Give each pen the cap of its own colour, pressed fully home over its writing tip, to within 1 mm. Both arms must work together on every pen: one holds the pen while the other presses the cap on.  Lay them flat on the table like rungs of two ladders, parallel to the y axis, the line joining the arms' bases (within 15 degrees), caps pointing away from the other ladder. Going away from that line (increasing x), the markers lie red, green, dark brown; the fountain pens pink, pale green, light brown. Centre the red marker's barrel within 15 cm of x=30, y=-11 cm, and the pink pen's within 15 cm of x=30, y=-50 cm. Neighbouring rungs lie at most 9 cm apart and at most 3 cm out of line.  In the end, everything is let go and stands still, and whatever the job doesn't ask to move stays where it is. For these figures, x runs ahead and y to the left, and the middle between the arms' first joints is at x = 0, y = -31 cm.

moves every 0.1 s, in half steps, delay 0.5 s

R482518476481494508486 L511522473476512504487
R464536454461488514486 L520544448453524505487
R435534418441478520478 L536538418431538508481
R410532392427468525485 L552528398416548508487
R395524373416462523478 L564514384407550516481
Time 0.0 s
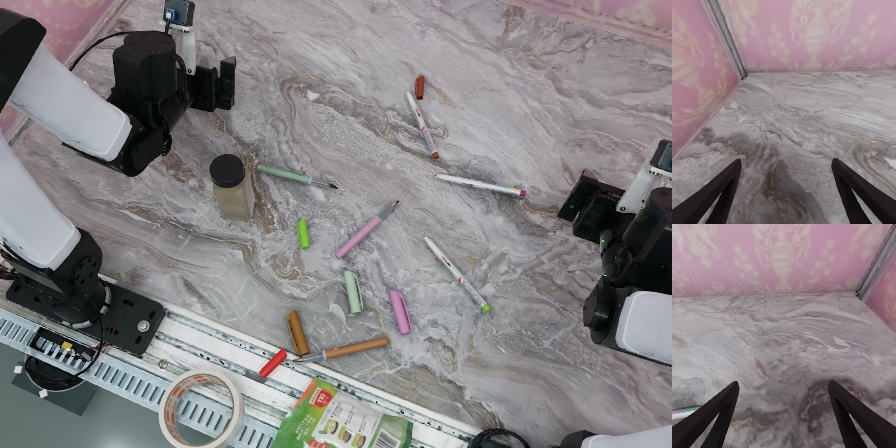C564 R593659342532540586593504464090 L449662399517538591597508479091

R381526358406458522485 L565516367402550527487
R378532351400458516485 L575518353405548542481
R382530343398460513492 L572514348412544552487
R390526343400462505500 L579514353429534555487
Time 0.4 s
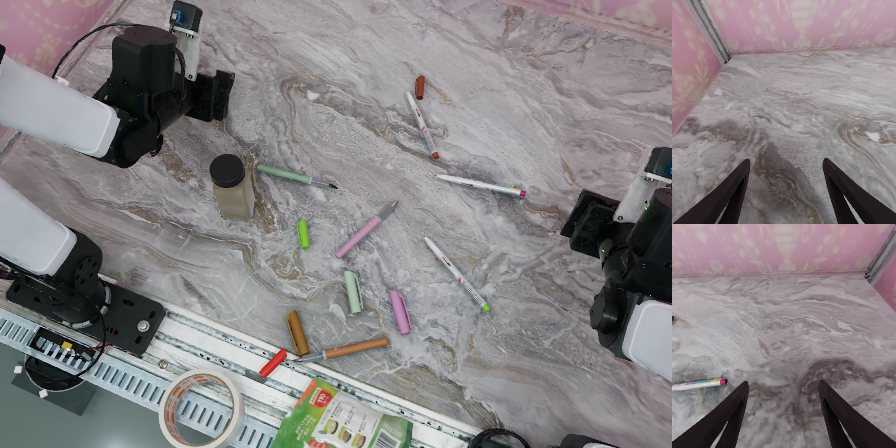C564 R589660335525554580595504468067 L452664393525555580594505467069

R397516347404464497500 L578510361445524554493
R407512362412468491500 L581508366463510542500
R419510376421472486500 L584502378478498532500
R445506407442480486500 L584500385489490519500
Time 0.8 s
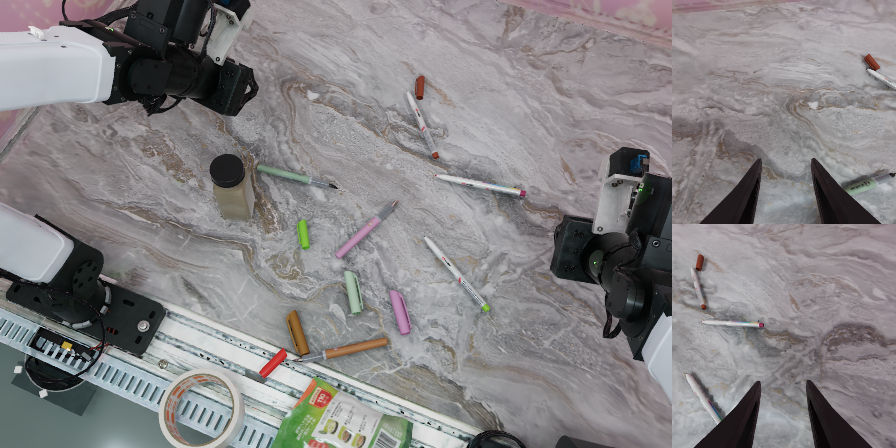C564 R572658322505580560599503487043 L468659380534581547583497444045

R461500435459484486500 L591500391496486512500
R488496460476494490500 L592506400502488506500
R500492476486500493500 L595512408502490503500
R507492481491502494500 L552530445502490503500
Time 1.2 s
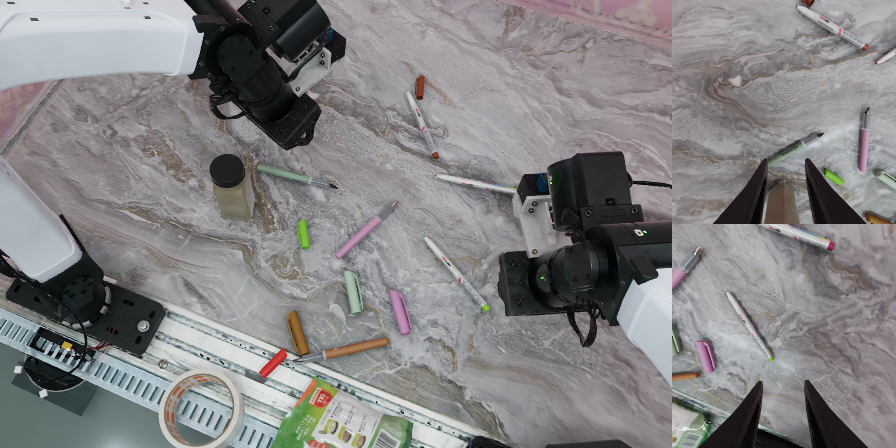C564 R553660305495598522599503511041 L488659359523595519569497428035

R507492486494502494500 L515546480502492506500
R507494488494502494500 L492534506503492505500
R505494489495500496500 L487524513504492507500
R503494491 L491512511503494505500
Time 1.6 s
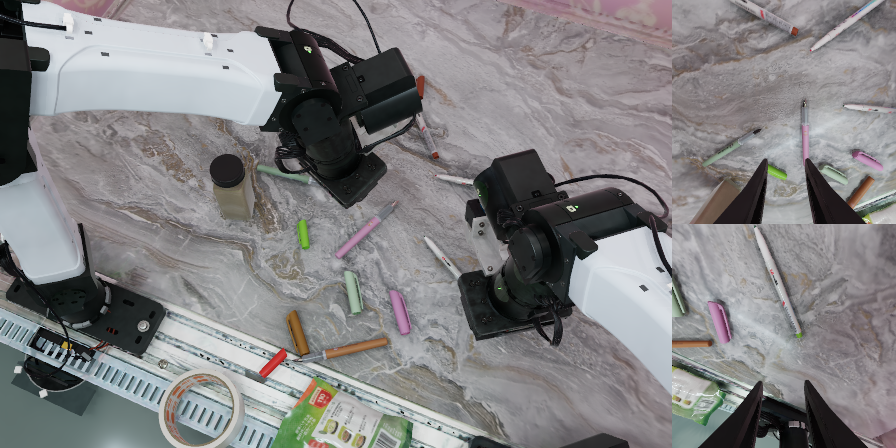C564 R545661297498600503598502520041 L506661339520597515567498426035

R502496492 L491508511503494505500
R501498494 L488508511504494507500
L488508511504494507500
L487508509502496506500
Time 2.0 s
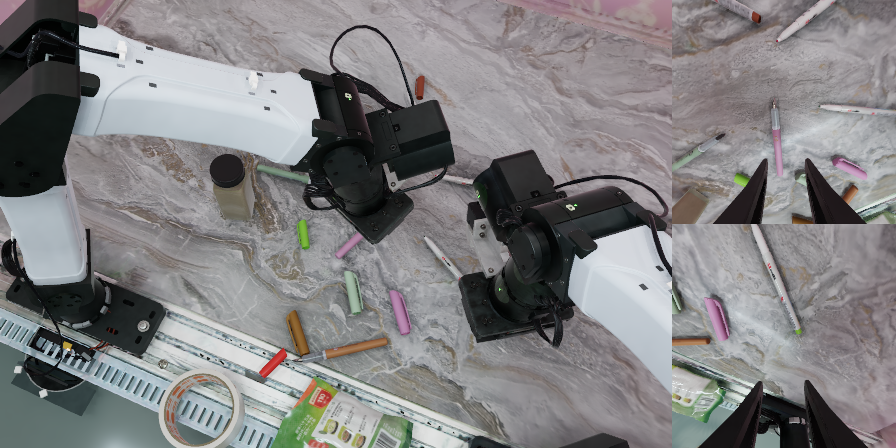C564 R545661297499600502598501519041 L512665332519597514567497426035

L489506505502498506500
L489504502
L493504500
L496502498
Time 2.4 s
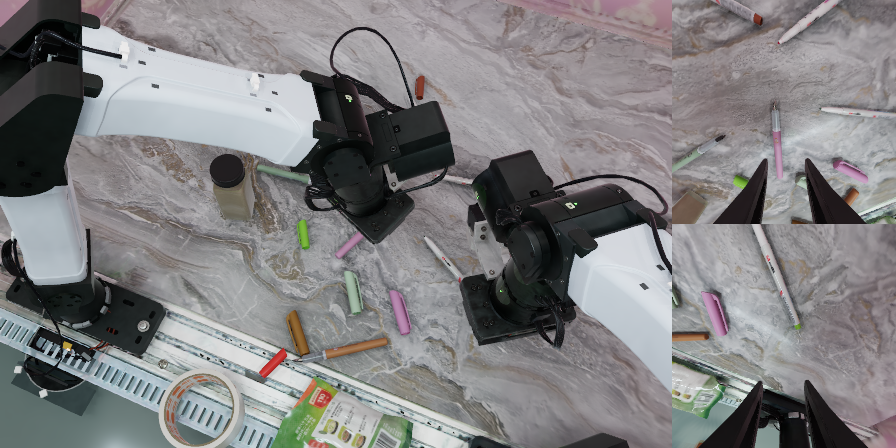C564 R546660295500600500598500520041 L512666332520597515568498427035

hold
hold
hold
hold
